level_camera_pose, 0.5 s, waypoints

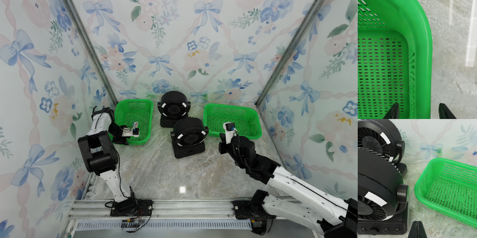R 214 623 396, -24 37 90, 96 -5 28, 0. L -303 773 454, 29 96 5, 3 4 -100, 44. Camera 882, 0 78 63, 100 0 0
R554656349476537590596495528000 L424693363529596505503504400044

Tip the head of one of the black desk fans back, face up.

R542658344474547584591483537000 L439683361550586508509504401046
